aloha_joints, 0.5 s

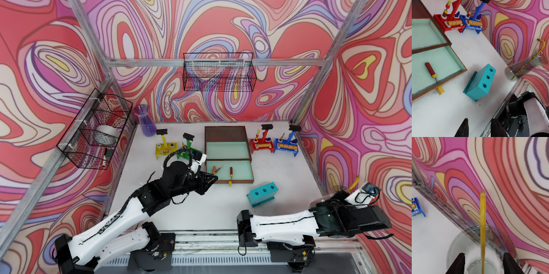R joints -91 22 44 -51 -38 -20, 101 -467 266, 61 -70 -37, -75 -66 1, 36. L joints -50 51 48 -21 12 -32, 180 33 271, 41 -82 -40, -58 -58 57, 19. Camera -122 58 885, 64 0 -77, -1 -100 -1
[-0.878, 0.895, 0.833, -0.362, 0.217, -0.566, 0.20, -1.583, 0.383, 0.776, -0.892, -0.667, -0.350, 0.40]

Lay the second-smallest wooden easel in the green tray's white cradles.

[-0.835, 1.137, 1.052, -0.658, 0.093, -0.500, 0.29, -1.583, 0.383, 0.776, -0.892, -0.667, -0.350, 0.40]
